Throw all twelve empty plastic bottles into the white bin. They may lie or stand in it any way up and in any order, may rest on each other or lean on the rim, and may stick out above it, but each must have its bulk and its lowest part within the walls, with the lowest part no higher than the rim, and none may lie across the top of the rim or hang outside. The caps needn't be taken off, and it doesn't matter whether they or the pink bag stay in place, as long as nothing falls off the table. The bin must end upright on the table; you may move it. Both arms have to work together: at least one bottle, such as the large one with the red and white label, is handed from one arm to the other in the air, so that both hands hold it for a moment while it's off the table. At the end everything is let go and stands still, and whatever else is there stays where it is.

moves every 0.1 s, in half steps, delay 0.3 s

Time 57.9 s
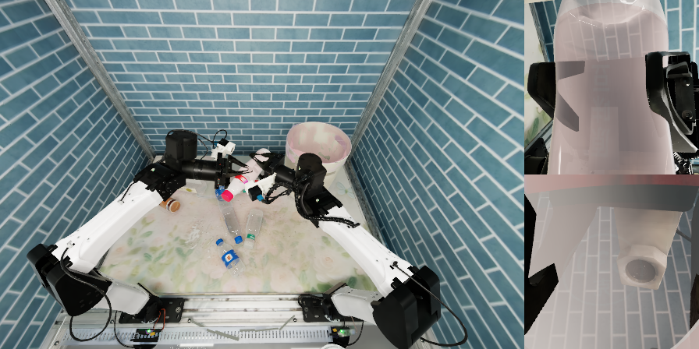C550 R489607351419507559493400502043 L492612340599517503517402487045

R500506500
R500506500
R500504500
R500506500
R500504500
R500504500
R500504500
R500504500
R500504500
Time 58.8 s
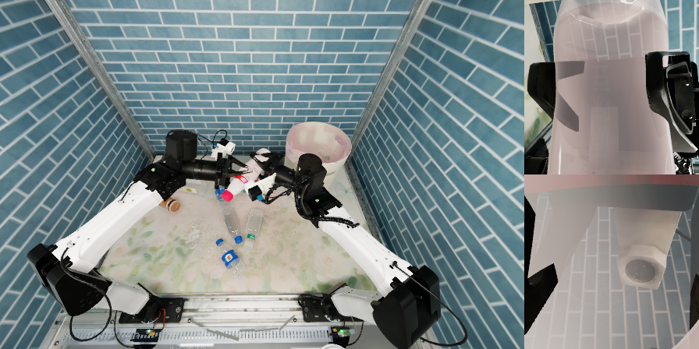C550 R489607351419506559493400501043 L492613340599517503517402486045

R500504500
R500504500
R500504500
R500504500
R500504500
R500504500
R500504500
R502504499
R500504500
R500504500
R500504500
R500504500
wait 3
L502498499499500498540
L502498499499500498540
L501498502502500499540
R502492499 L499502506504496502512
R502488499 L500504507504496502506
R502488499 L499504508504496502500
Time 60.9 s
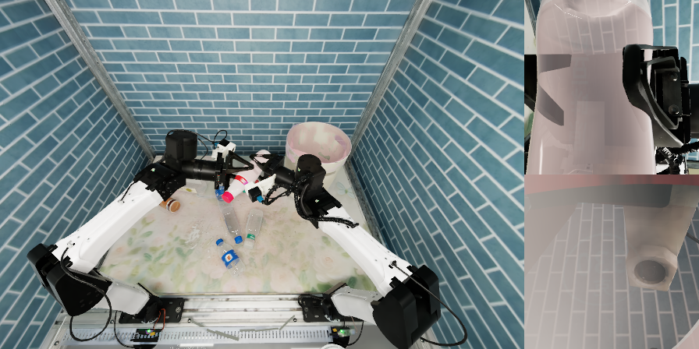C550 R489609351420508559492400502043 L493612339599515501515402489086

R502488499 L499504508504496502500
R502488499 L500504507504496502500
R522488489 L499504506
R545490480501502502490 L501504504
R572492473500504500490
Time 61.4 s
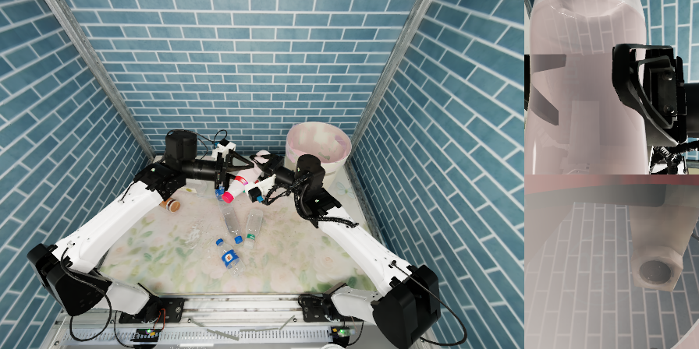C550 R489609351420508559491400502043 L493612339599515501515402488094

R587492470497506500490
R585496471493506497490
R578502489487510495490
R577508504483514493490
R569508515480516492490
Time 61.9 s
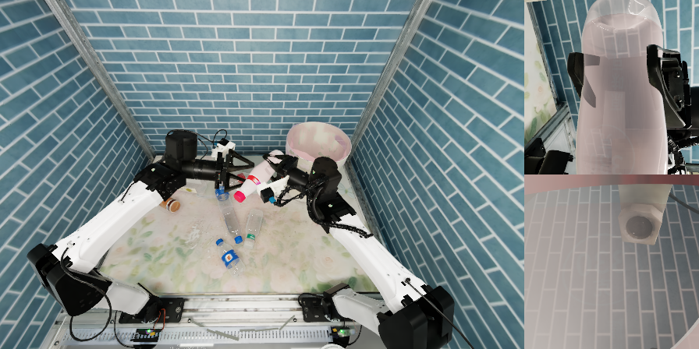C550 R500607349424507564492400501043 L493612340599516503516402487094

R567490526481518491490
R564478531481520491490
R555482532484518492490
R556496541479522491490
R561506548475524489490
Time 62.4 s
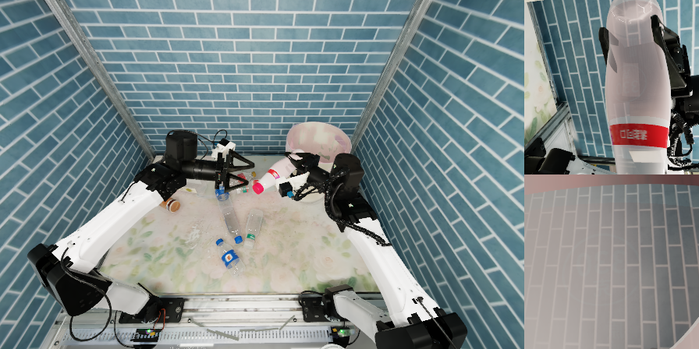C550 R516606354434516573490401512043 L493612340599516503516402487094

R557502545477524489490
R561502545477526489490
R564506545476528487490
R559506541479524488490
R566512541476526487490
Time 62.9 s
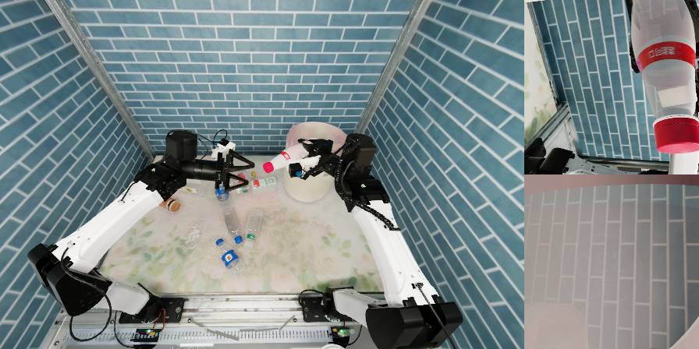C550 R528603365448528580488404526043 L493612340599516503516402487094

R571520541474526487490
R564516535477524489490
R566522537477524489490
R568528537475524489490
R564524538477524489490
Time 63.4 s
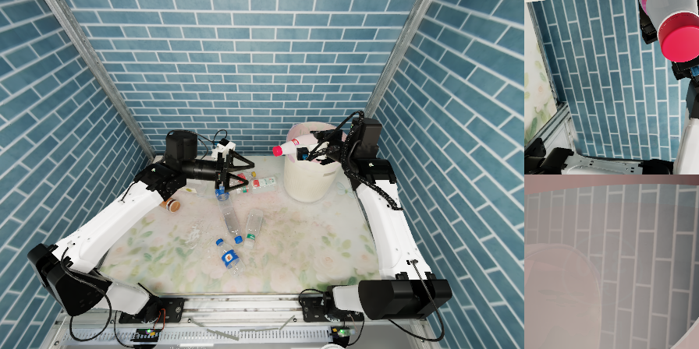C550 R540603376465541584487409539043 L493612340599516503516402487094

R568530540477526489490
R565534540477526489490
R565530540479526491490
R560530536481524491490
R552528524484520492490
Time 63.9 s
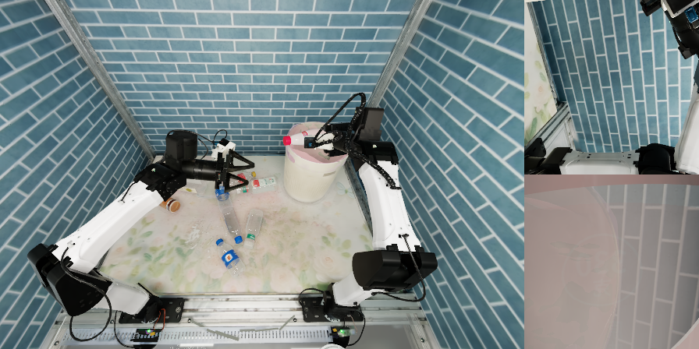C550 R552607386480553582489415552043 L493612340599516503516402487094

R543524519485518493490
R538518515489516495490
R531514512490512497490
R526514509492512499490
R523510508493510497490
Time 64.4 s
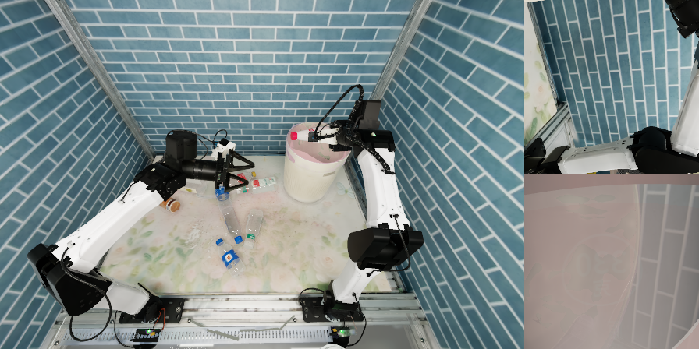C550 R561612393494560579492420560043 L493612340599516503516402487094

R520510508494510499490
R520510508494508499490
R521510509494508499490
R519508506494506499490
R514506502496504501490
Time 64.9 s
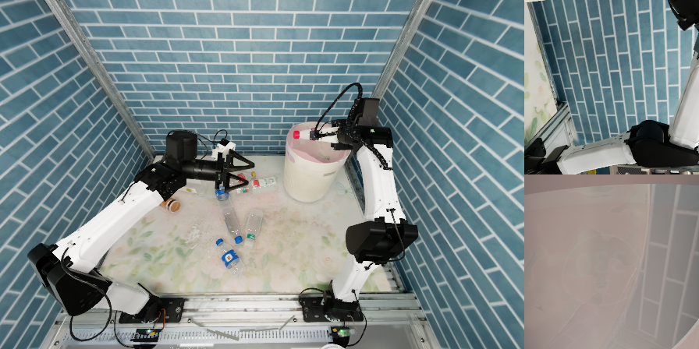C550 R564614396500563578493423563043 L493612340599516503516402487094

R509504499
R506502498
R504502499
R504500499
R504500499
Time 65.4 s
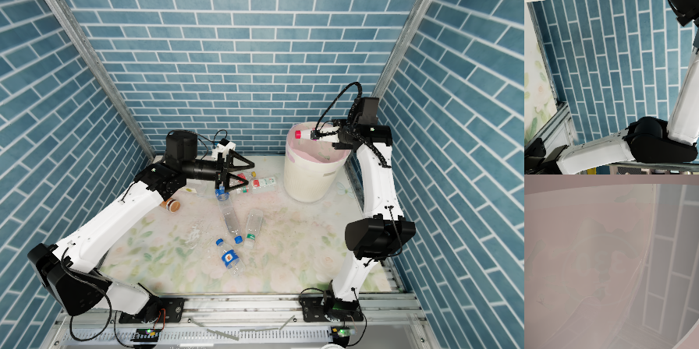C550 R566615396502564577494424564043 L493612340599516503516402487094

hold
hold
hold
hold
hold
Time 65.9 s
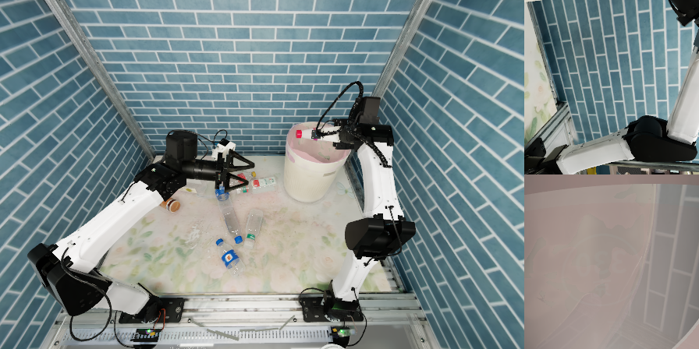C550 R567615396502565576495424565043 L493612340599516503516402487094

hold
hold
R498500501500500500540
R498500501500500500540
R498500501500500500540
R498500501500500500514
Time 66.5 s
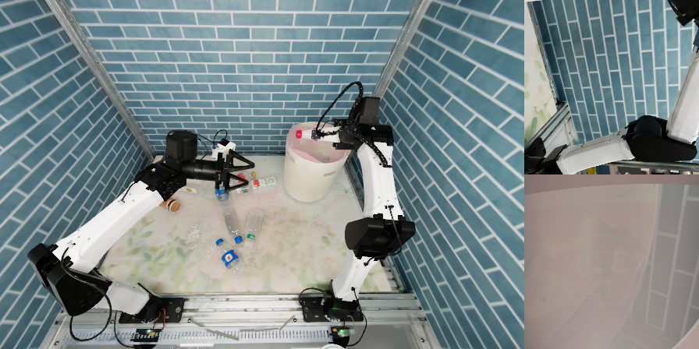C550 R567615396502565576495424565048 L493612340599516503516402487094

R498502501500500500508
hold
hold
hold
R485490489 L490508507495492503500
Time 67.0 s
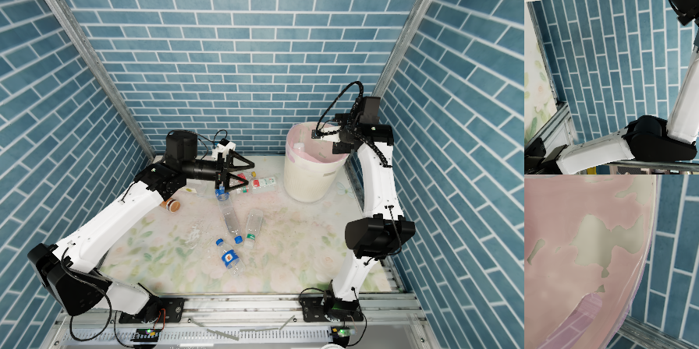C550 R567615396502565576495424565094 L493612340599516503516402487094

R469480478498498501500 L479516515491486509500
R452468460 L466528524485478513500
R436454445498494501500 L455534530481472518500
R437450439 L452536532481470518500
R439444428500496500500 L446538531480468519500
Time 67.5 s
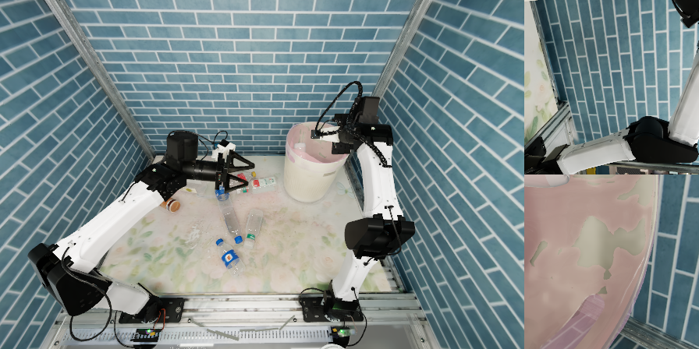C550 R564615395501566575495425566094 L492614340598518504518402490094

R440444422499496498500 L445538529479468522500
R443452423496496498500 L445536527481468521500
R439468425492494499500 L444536528479468522500
R438482424489492498500 L440536530481468521500
R442492426486492498500 L442532529481468521500
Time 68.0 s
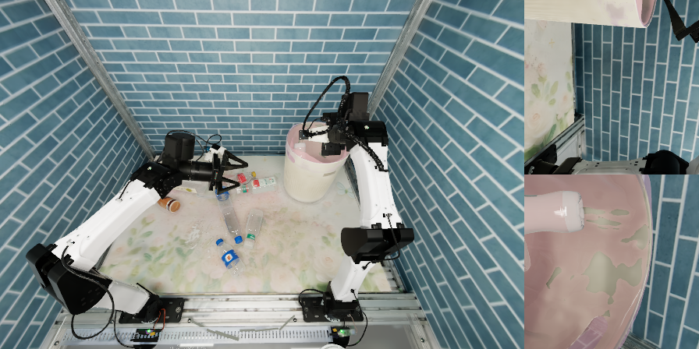C550 R550608386496567574492426567094 L484622346594530517530405507094

R440502430485490496500 L442532532481468521500
R439510435484490494500 L440534533479468522500
R444516442483490493500 L443534533481470521500
R445530453480490492500 L439538536480470524500
R448542466477490492500 L438540534480468524500
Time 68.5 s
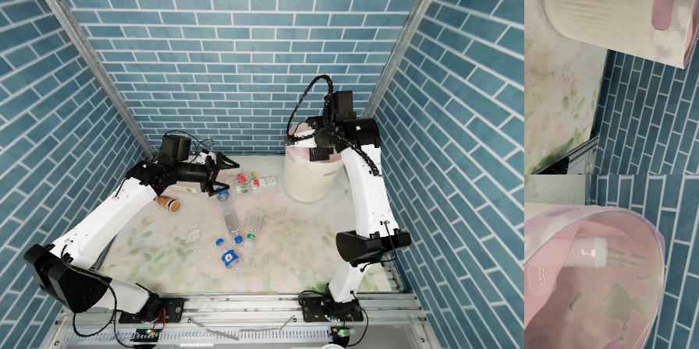C550 R536610376490574566486433573094 L474629350586543527538410523094

R452558478474490491500 L439536531482470523500
R452574488471492491500 L436538531479468522500
R454578491471492491500 L433538533477468523500
R458570493474492491500 L436536531479470522500
R460574496474494491500 L433538530477470523500
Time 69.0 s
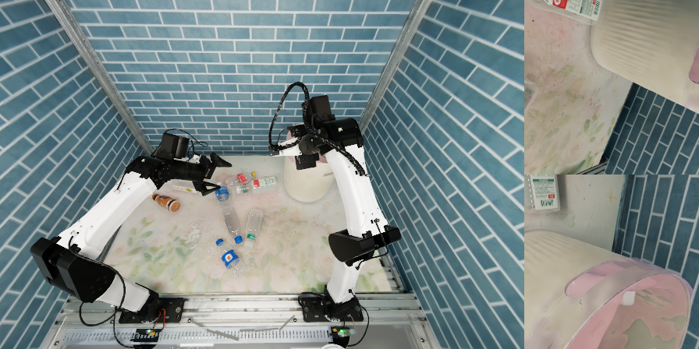C550 R524617371488582555477444579094 L465637355575556534543419540094

R462576498474494491500 L429540528476470525500
R464572498477494492500 L431536527477470523500
R466574500477496492500 L428538527477470523500
R468576500477496492500 L427540525476470525500
R470572499478496493500 L429538524477470523500
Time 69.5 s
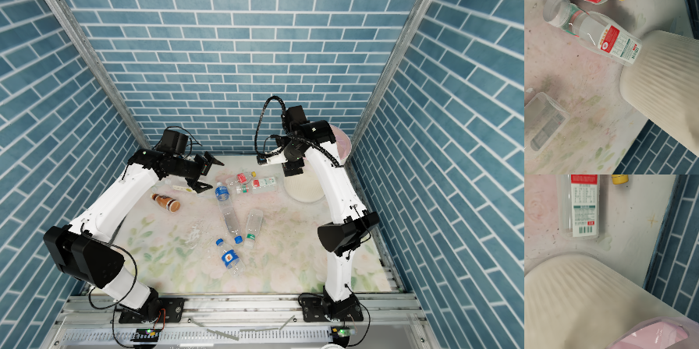C550 R516633372489591541471458586094 L455643362562569537543430556094

R472576498478498493500 L426540523477470526500
R472578498477498495500 L422542521474468526500
R472574498478498496500 L425538522476470525500
R472582498475498496500 L420542522474470526500
R474584494475500496500 L418546519473468527500
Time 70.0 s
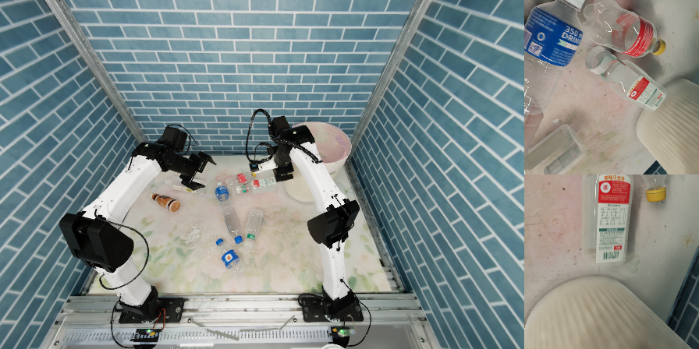C550 R511646374493595530469469590094 L446650367550578537541441569094

R475576493476500497500 L421544517474470526500
R477580489476500497500 L418548516474470526500
R479582491476500497500 L414550517473468527500
R480578490477500499500 L416546516474470526500
R482574488477500499500 L420546508474472526500
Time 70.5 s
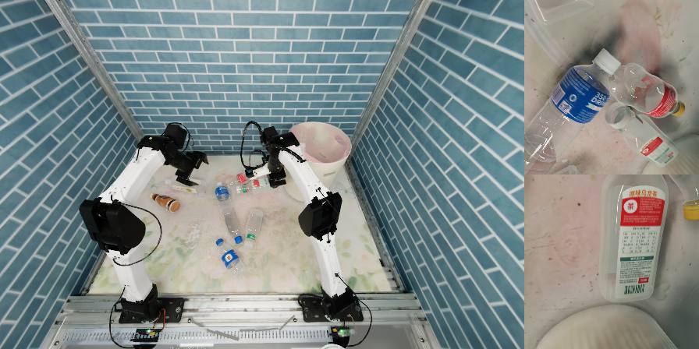C550 R507662377496598518470482594094 L436657374535587534535454582094

R484560487480502500500 L430540498476476522500
R485546489484502502500 L437532494478478521500
R488536486487500502500 L444526491481480518500
R490530483488500501500 L450522489483484517500
R491528484488498501500 L455520485484486516500
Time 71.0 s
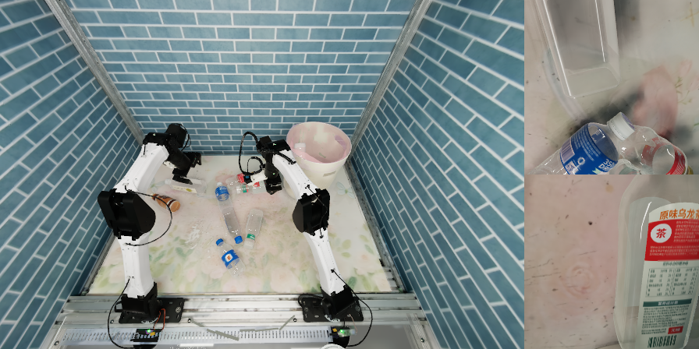C550 R505677378498600507472492596094 L426665380521593529527466590094

R494532482487498499500 L460516485486488515500
R493534480484498499500 L462514485486488512500
R494532482486498498500 L461514486486488512500
R494530482486500498500 L462514488486488512500
R497522478487500499500 L462514485486490512500
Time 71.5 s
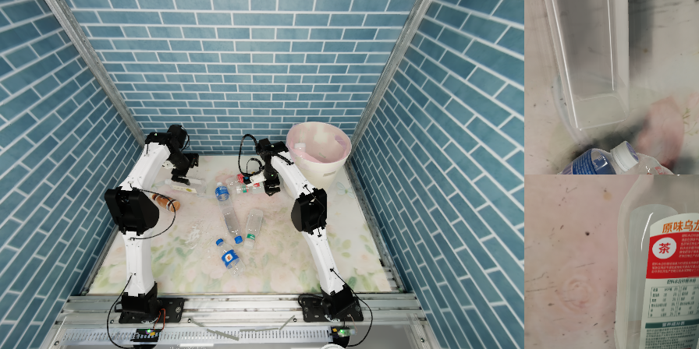C550 R504681379497600505474494596094 L421669382514596526522472593094

R497512478487498499500 L467512482486492512500
R497508478490498500500 L471508479488494511500
R499508478490498500500 L473504480490494510500
R500510476489498498500 L473502480490494510500
R498508477490496500500 L473502480490494510500
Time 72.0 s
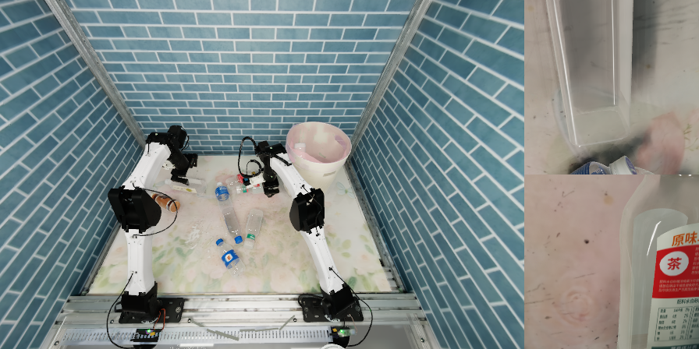C550 R503685380498600503475496597094 L419671383512596525520474594094

R499504478492496499500 L475502479490494510500
R499504481492498499500 L478502483490496507500
R500498486 L485504486493496505500
R499496491 L494502492
R497496492 L500502493
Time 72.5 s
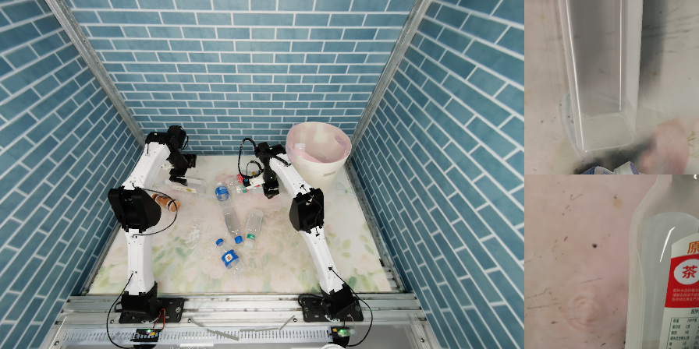C550 R503686378498600500475499597094 L417670381509597522519476595094

R498498494 L502500496
L502500496
R500500507
R501500509 L504498499
R501500509 L502490503
